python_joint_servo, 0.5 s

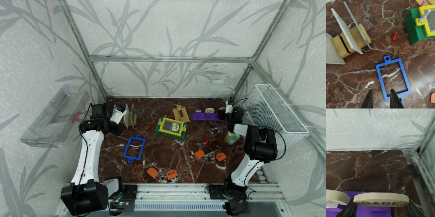R joints -13 108 56 27 -10 -5, 506 -395 114, 91 -4 -42, -4 -100 0, 63. L joints 11 69 70 -61 19 31, 290 294 233, 51 -25 -82, -44 -90 0, 22. Camera -115 62 886, 64 -1 -77, 0 -100 1
right.servo_j([-0.231, 1.891, 0.981, 0.464, -0.175, -0.090])
right.gripper.move(0.063)
left.servo_j([0.197, 1.209, 1.226, -1.059, 0.329, 0.535])
left.gripper.move(0.022)

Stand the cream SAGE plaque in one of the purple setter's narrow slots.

right.servo_j([-0.218, 1.940, 0.988, 0.521, -0.156, -0.080])
right.gripper.move(0.023)
